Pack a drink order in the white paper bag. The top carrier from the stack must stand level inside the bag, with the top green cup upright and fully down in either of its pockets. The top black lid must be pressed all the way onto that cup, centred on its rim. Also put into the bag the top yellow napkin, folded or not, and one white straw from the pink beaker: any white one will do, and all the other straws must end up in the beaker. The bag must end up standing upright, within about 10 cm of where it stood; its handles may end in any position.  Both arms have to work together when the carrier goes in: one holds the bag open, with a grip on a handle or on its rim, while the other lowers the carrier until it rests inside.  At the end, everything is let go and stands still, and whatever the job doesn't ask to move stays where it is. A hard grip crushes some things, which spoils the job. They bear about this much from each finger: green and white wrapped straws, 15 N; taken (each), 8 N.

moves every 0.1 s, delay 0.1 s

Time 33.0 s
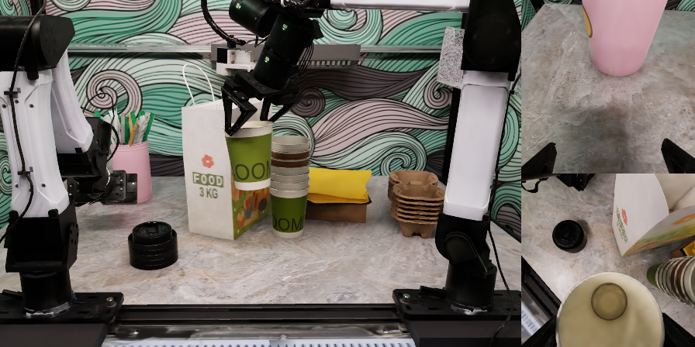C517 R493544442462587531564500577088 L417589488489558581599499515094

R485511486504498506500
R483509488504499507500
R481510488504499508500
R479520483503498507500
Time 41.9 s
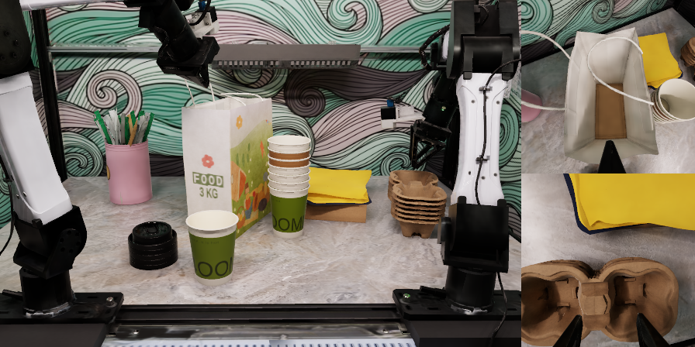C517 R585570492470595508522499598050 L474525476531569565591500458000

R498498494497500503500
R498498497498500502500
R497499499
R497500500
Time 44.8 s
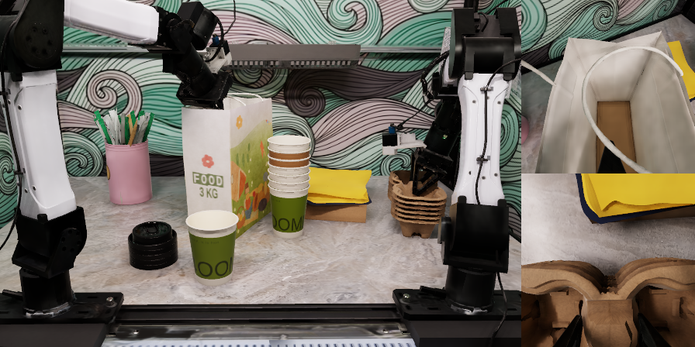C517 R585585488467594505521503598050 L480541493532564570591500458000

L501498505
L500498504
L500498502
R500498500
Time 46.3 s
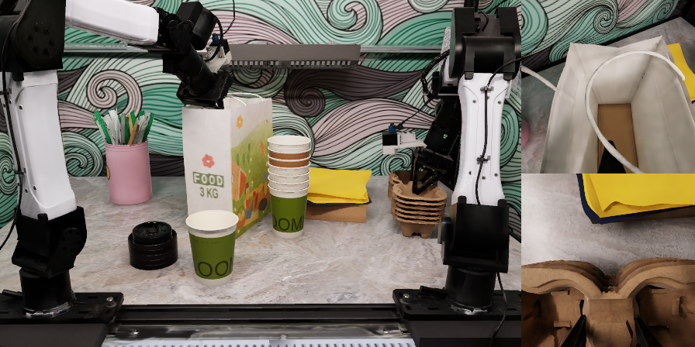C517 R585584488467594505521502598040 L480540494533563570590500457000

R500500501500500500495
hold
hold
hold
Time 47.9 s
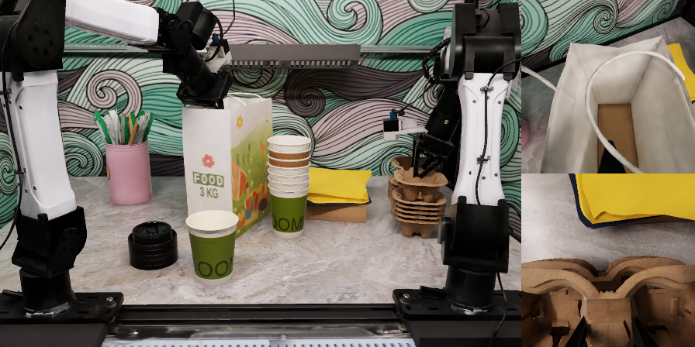C517 R586572492468594509521498598036 L480540494533563570590500457000

R496478486495500501500
R496496484494500502500
R497499489496500501500
R498499493
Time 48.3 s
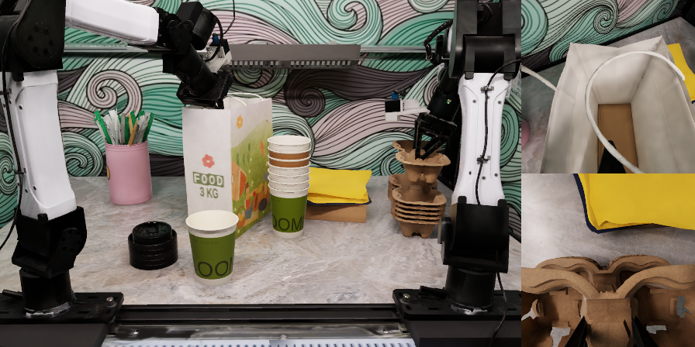C517 R586567490468594506521501598036 L480540494533563570590500457000

R499499495
R499500496
R499500497
R500499497
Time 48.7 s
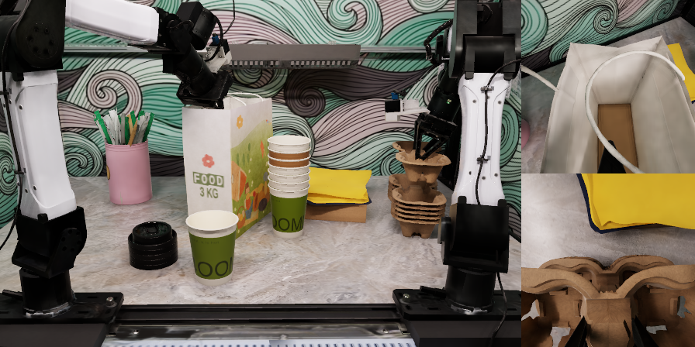C517 R586567489467594505521502598036 L480540494533563570590500457000

hold
hold
hold
hold
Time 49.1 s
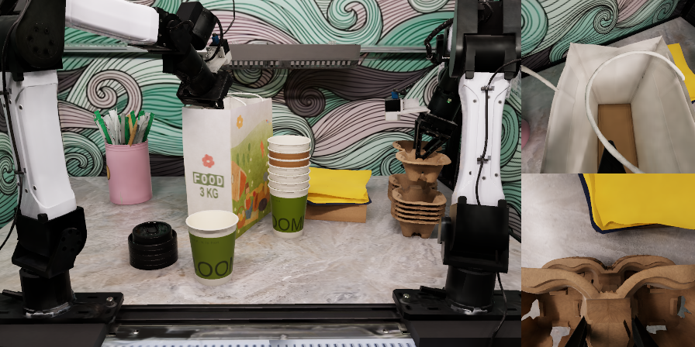C517 R585566489467594505521502598036 L480540494533563570590500457000

hold
R490499490500505500500 L501494500
R479496480500511500500 L501489500
R471492475500515500500 L502485500
R468487480503518499500 L502486499
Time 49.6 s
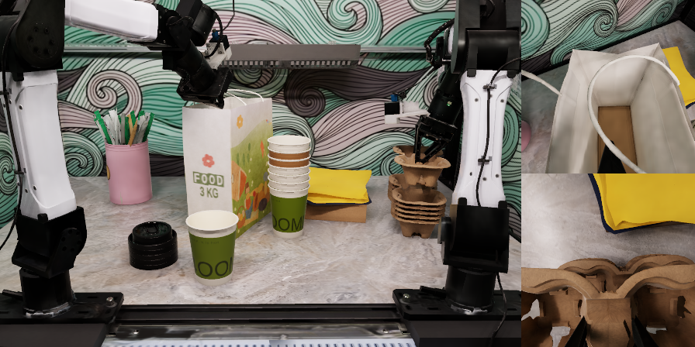C517 R581566480467594505528505596036 L480536495534561572590500457000

R467490483503519499500 L503491497497499501500
R469494483502520499500 L503495497496499502500
R470497483501522499500 L506498496495499502500
R471498483502523499500 L507501497495499503500
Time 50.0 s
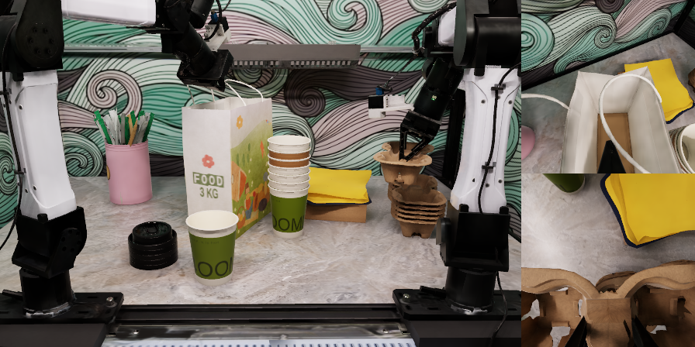C517 R571563472468594510540504592036 L481528495535558573590499457000

R473499484502523499500 L507504498494499504500
R473501485502523499500 L507505499494499504500
R472503486502524498500 L508505499495498504500
R474505487502524498500 L508506499495498504500
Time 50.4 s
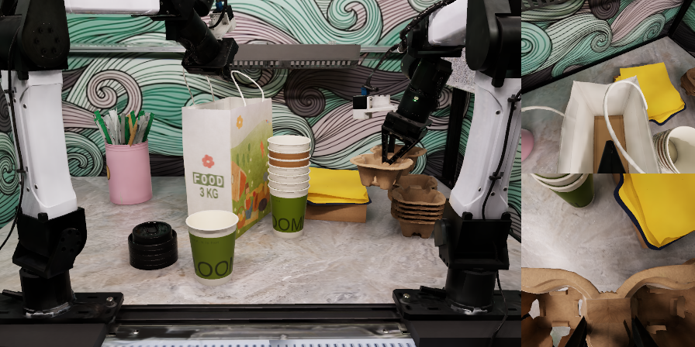C517 R560562461472595516557504582036 L484523494536559573590499456000

R474508487502525499500 L510506499495498504500
R475510489503526499500 L512505500494498504500
R475511490503525499500 L512506501494498504500
R475513491504526499500 L514507500493498505500
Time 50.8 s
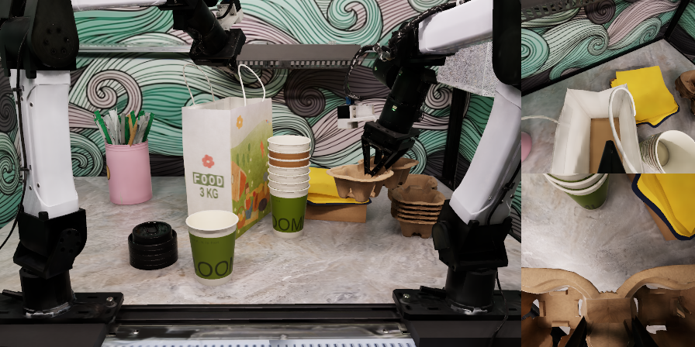C517 R550566450476596518570504572036 L489518494537559572590498456000

R475514492505527500500 L515509499492497506500
R475515493505527500500 L516509499491497507500
R474516493506527500500 L517513496491497507500
R473517494506528501500 L516517495491497507500
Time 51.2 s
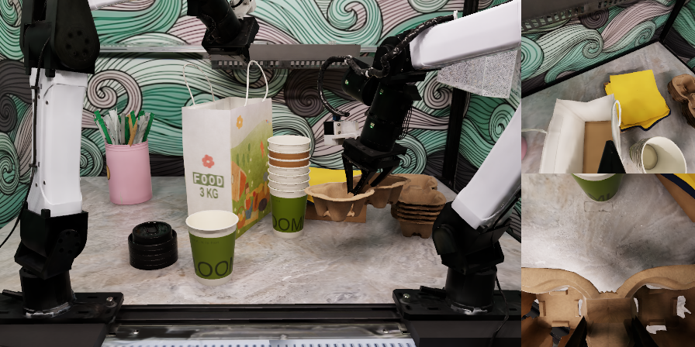C517 R543572442481596520580503561036 L495514494537560571590498455000

R472517494507528501500 L516520493491497507500
R473519495507528502500 L517523493492497507500
R472521496508528502500 L519525492493497506500
R475522498507525502500 L516527492494497506500
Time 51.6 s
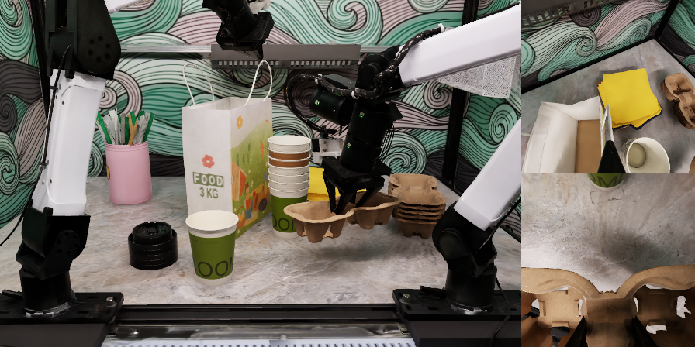C517 R534579434488597523590500544036 L503514492536563568589497455000

R479524502507522503500 L516530493495497506500
R482522507508518504500 L514531494495496506500
R485522508508515503500 L513532496496496506500
R485515510507511503500 L509531498496496506500
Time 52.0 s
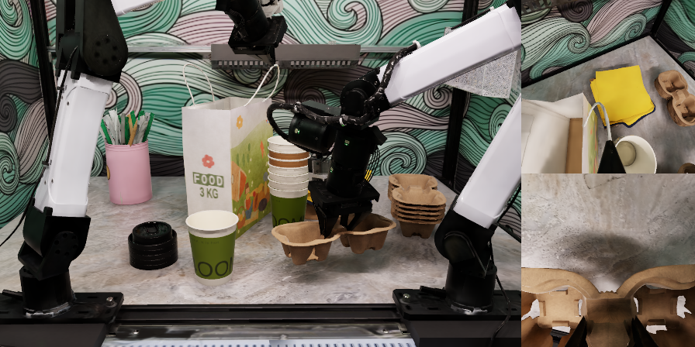C517 R531587430493596525595499531036 L508516489536564568589497455000

R487512512507508503500 L504529502496496506500
R489511513507505503500 L501525504497496505500
R491512511507503502500 L500523505497497505500
R492511510506502501500 L500523504497497505500
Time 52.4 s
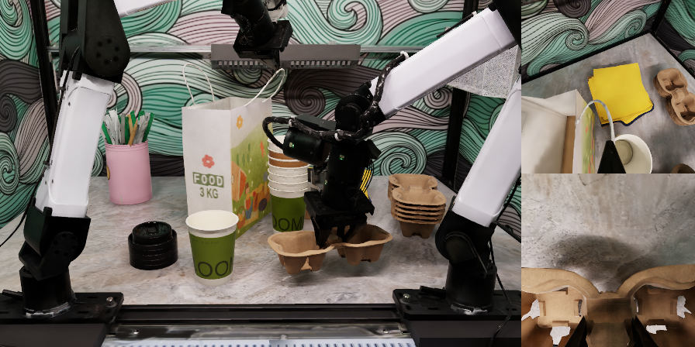C517 R530591431493596527597500525036 L509518487535565567590497456000

R491509510506502502500 L500522504497498505500
R491509510506502502500 L500521504497498505500
R492509510506502501500 L501519503498498505500
R493508510505502501500 L501514502498499503500
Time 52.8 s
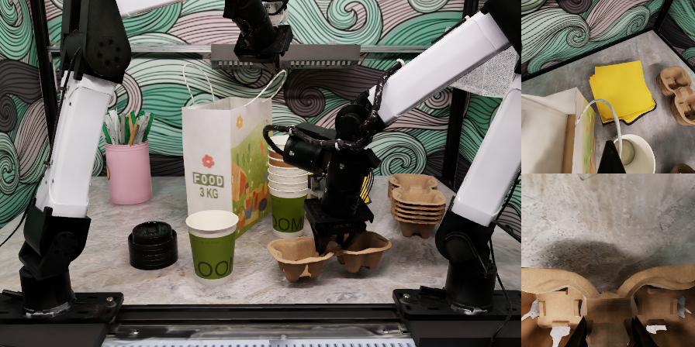C517 R530594431493596527597500525036 L509521488533567567590499457000

R493505510506502501500 L500507500
R493503509506502501500
R493502509505502501500 L500498500
R494501509505502500500 L500498499
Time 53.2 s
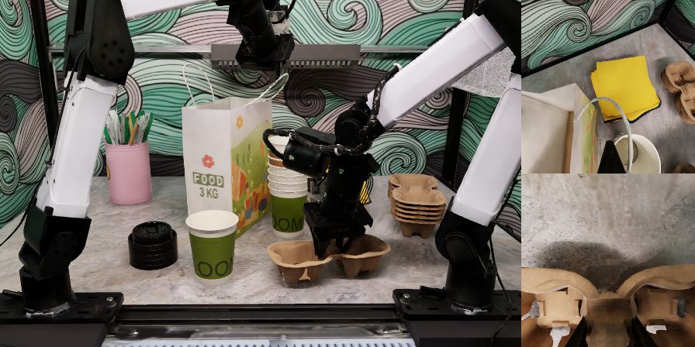C517 R529596431492596528597501525036 L509524489531569566591500458000

R494501509505501500500 L500498499
R495501508505501500500 L500498500
R495500507505501500500 L500498500
R496499506504501501500 L500498500
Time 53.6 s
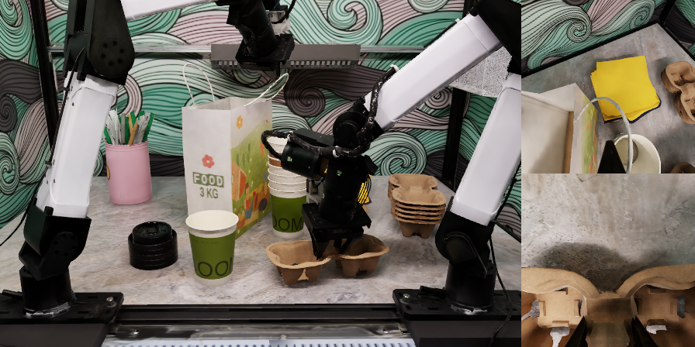C517 R529596432493595530597500524036 L509524489531569566591500458000

R498499504 L500498499
R499499502 L500498500
L500498500
L500498499
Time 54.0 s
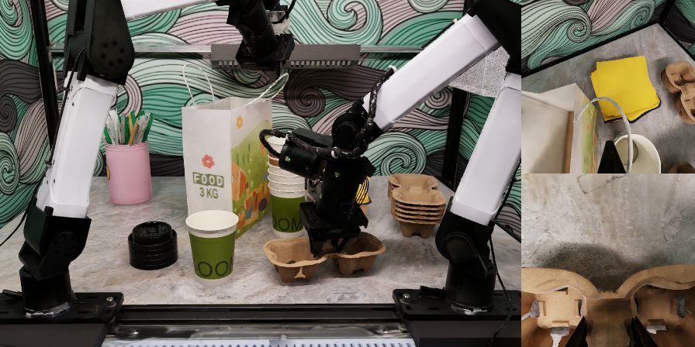C517 R528596433492594533597500523036 L509524489531569566591500458000

hold
hold
R500501499499500499514 L493494487
R500501499499500500515 L485490475500500501500
R500500499499500500509 L479485463
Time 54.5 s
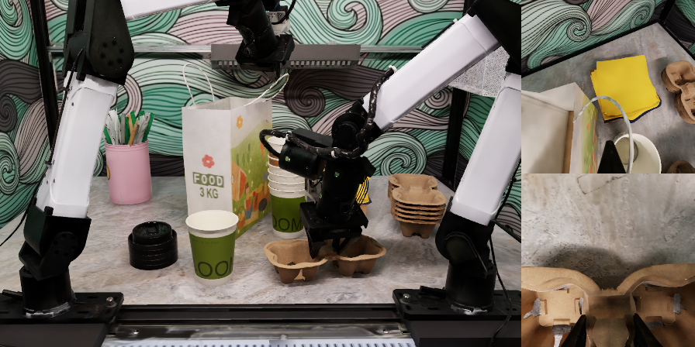C517 R528596433493594532597500523049 L509525487530570565590501457000

L480480469500500500500
R501485501 L476480469499501501540
R502471502499501501500 L473487468497502503540
R502457503499501503500 L471493462495504506540
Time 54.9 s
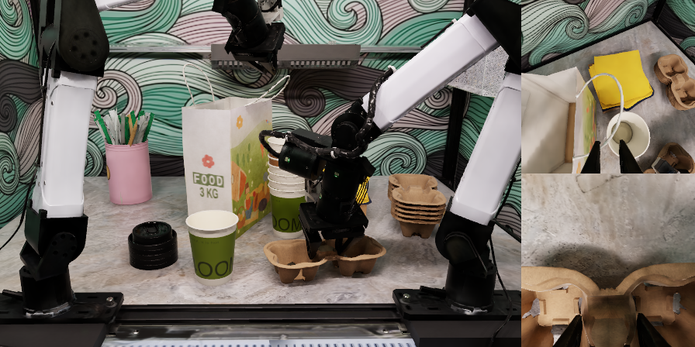C517 R528594433494595532597499523050 L504518477532569565590500456040

R501462503500500503500 L475495468496504506540
R512467507498503505500 L476496465495507507539
R520472510496504507500 L475499462494510508519
R524467515496506511500 L473501456492513510500
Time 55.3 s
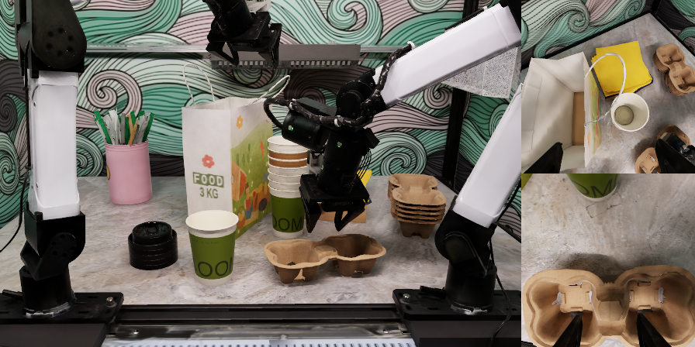C517 R530583437490594533598504517050 L497515468532572562588502452087

R513473509497502509500 L479501464493511508500
R509472509497500510500 L487509467493512509500
R511472511497501511500 L494518468492513510500
R515465517497503514500 L498524466491515511500
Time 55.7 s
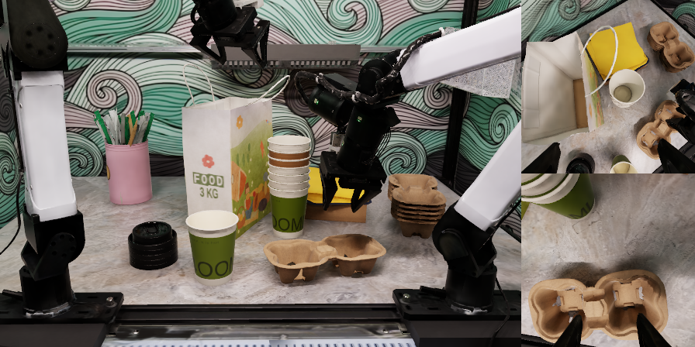C517 R537575442484593532599514509050 L493516459534577554582504443087

R508470511499501512500 L496519473493512509500
R504468509499498512495 L500521475494512508500
R504467509498498511495 L504525476494512508500
R508458515499501513495 L509531474493514509500
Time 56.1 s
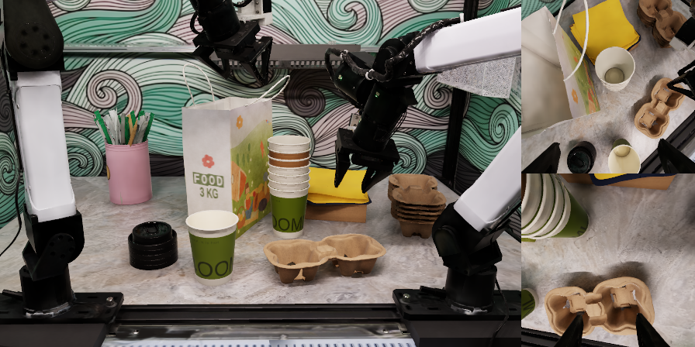C517 R541566447477592532597524501046 L494523452532583545575507434087

R503466511500499510495 L508523481494512507500
R501469508498498510495 L512525484494511506500
R501469508497498509495 L516531485494512507500
R504461513498500510495 L521542483493514509500
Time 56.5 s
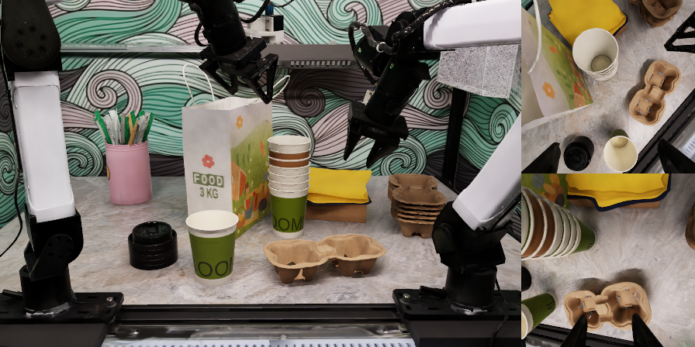C517 R544556452471590533595532496040 L498529447532587538567507426087

R501467510499499509495 L518536487494511508500
R500468508499498509495 L519534489494511507500
R499467507498498509495 L520533489494511506500
R501459512498500509495 L523539486493513507500
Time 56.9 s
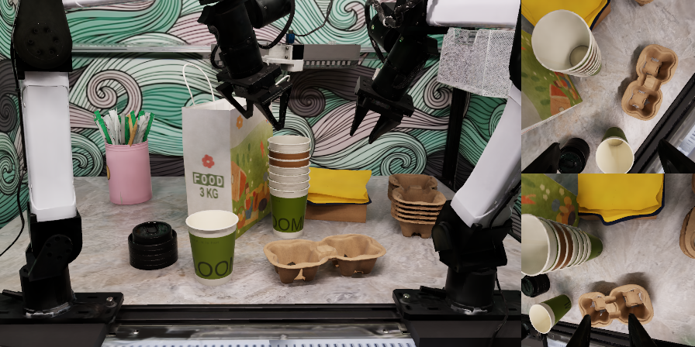C517 R546545457466588534592539492033 L504540443529591530559508419087

R499466509499499508495 L518535488494511507500
R497467508499499508495 L518535488494511507500
R495468508498500509495 L519535488494511507500
R495460514498501510500 L522540487493512507500
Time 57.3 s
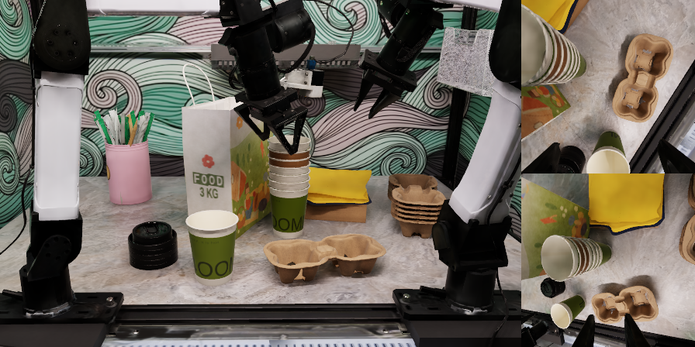C517 R547534462462586535589544490026 L510549441526594523550507414087

R495468511499501509500 L517535488494510507500
R490471511498502511500 L516535488494510507500
R484473512497503512500 L517535487494511507500
R480466519497505514500 L521540486493513508500
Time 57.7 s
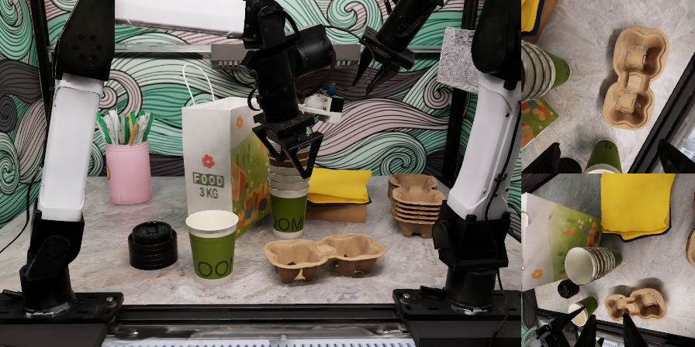C517 R545525468457583536586550487025 L516560438522596517542506410087

R483473515498504512500 L517533488494511507500
R476481513498504512500 L518530489494511506500
R468487512497504513500 L520528489494511505500
R461486517498505514500 L523530488493511505500
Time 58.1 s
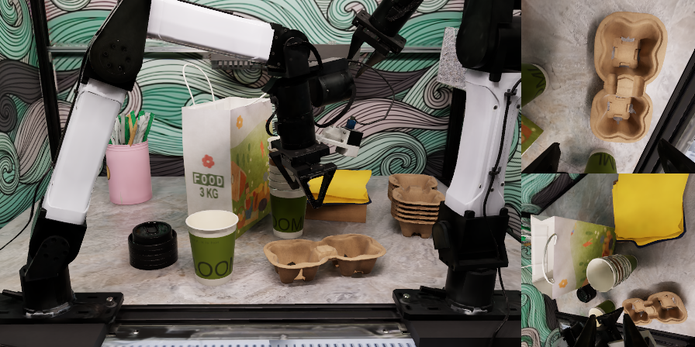C517 R540519473453580537580556480025 L522570436516598510533504406087

R467486519500505513500 L517529487494510505500
R471486520501505512500 L508519489495507504500
R474486518502504511500 L502506493496505503500
R474486517503503511500 L500500496497503501500
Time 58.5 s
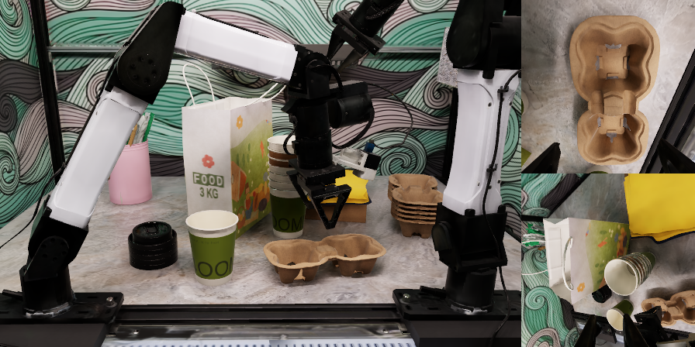C517 R532518477449578537575561474025 L526578434513599506527502404087

R477488515503503510500 L499501496497502502500
R480488513503502508500 L496504495497502503500
R483489512503501507500 L496504495497502503500
R484490511503501506500 L496504496498502503500
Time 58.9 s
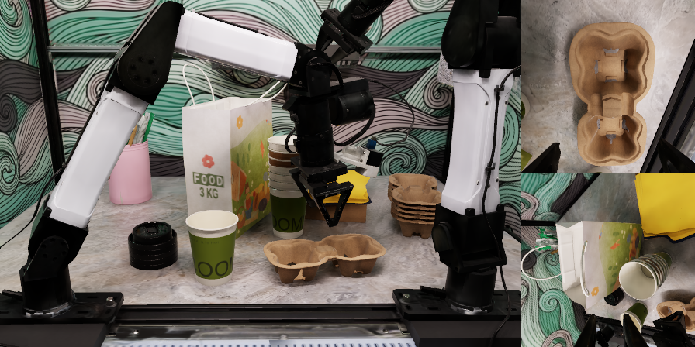C517 R526517480446575538570566471025 L527577433514599505525501403087

R486490511503501506500 L497503497498501502500
R487489510504501506500 L498502498
R487489511504501506500
R489490510504500505500
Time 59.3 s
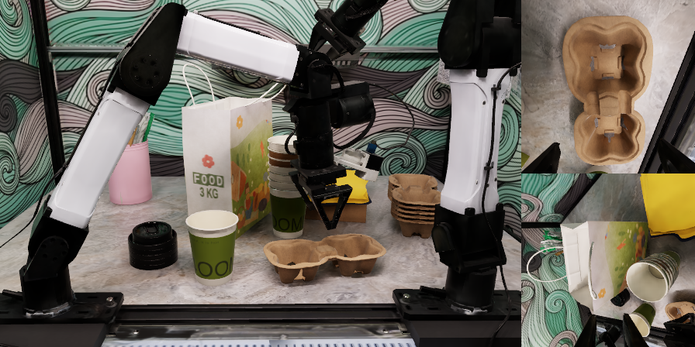C517 R524517481444573539567567469025 L527578433513599503524500403087

R491492508504499504500
R494492507504499503500
R495491506504499503500
R495492505504499502500
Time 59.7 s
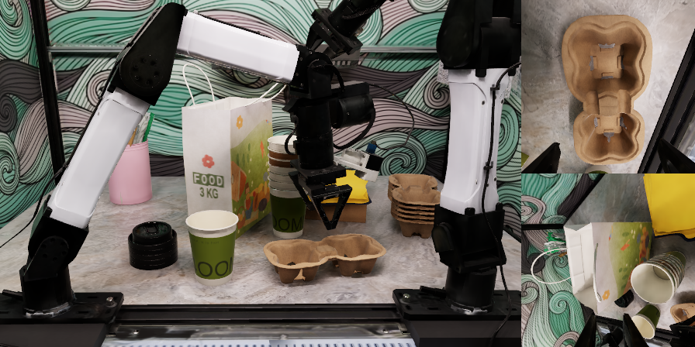C517 R523517482444573540566568468025 L527578433513599503524500403087

R495492505504499502500
R495493505504499502500
R497495504503499502500
R498497502
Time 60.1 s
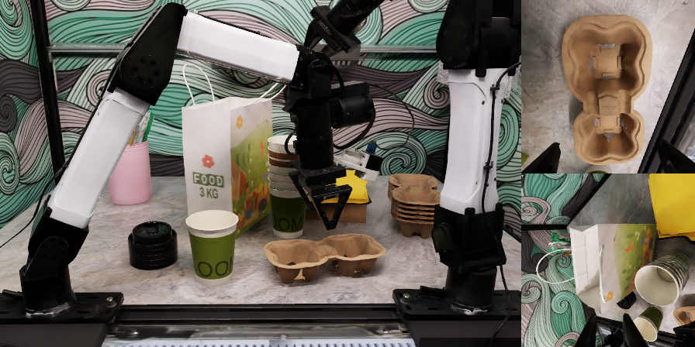C517 R522515483443570542565570471025 L527578433513599503524500403087

hold
hold
hold
hold
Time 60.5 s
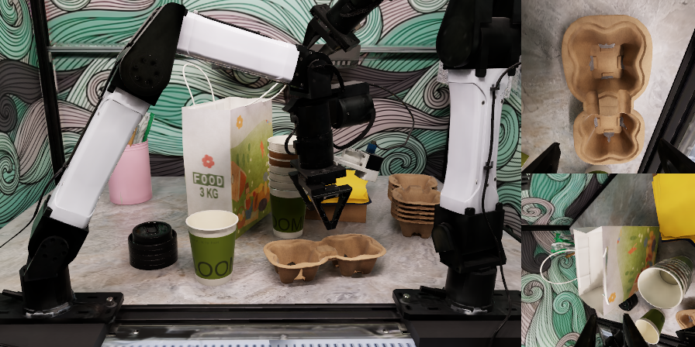C517 R521514484442570542564571472025 L527578433513599503524500403087

hold
hold
hold
R492508502 L502512500
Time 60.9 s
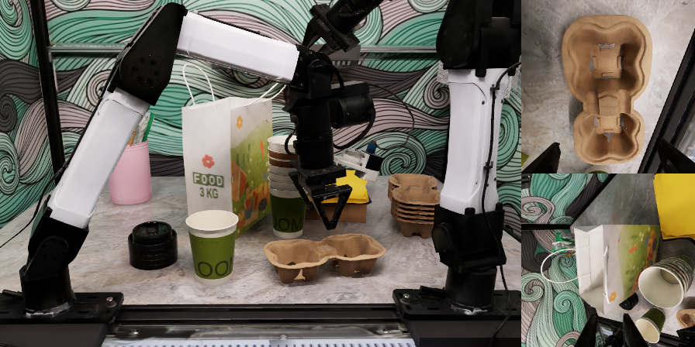C517 R521514484441569542564571472025 L527578433513599503524500403087

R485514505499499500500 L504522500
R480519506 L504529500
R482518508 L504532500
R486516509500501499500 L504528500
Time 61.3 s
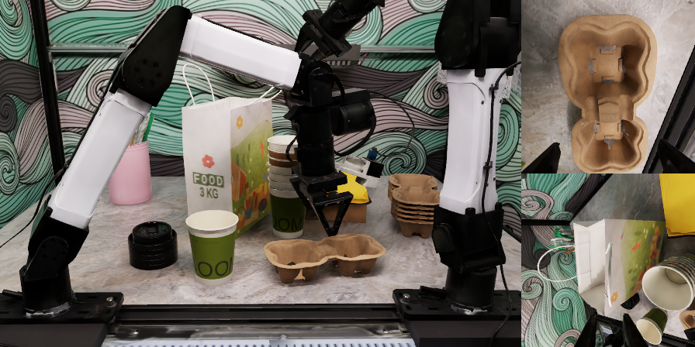C517 R516518484440569539565571473025 L527583433512599503524500403087

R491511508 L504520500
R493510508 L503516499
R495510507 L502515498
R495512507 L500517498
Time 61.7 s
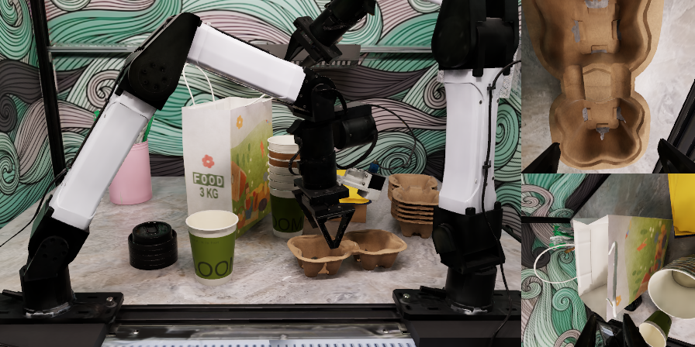C517 R512520485439568539564572474025 L529587433513599503524500403087

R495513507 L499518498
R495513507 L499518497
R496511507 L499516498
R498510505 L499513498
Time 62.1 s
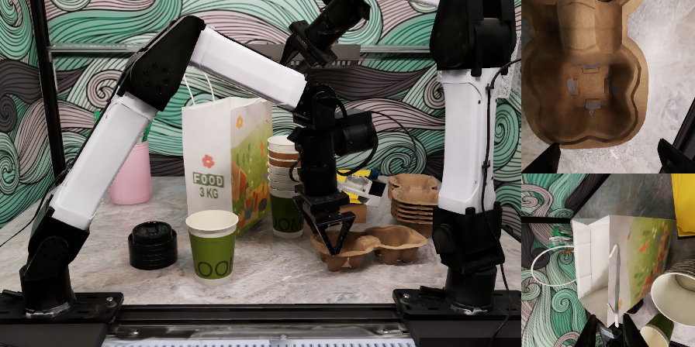C517 R510522486439569539564572474025 L529590433513599503524500403087

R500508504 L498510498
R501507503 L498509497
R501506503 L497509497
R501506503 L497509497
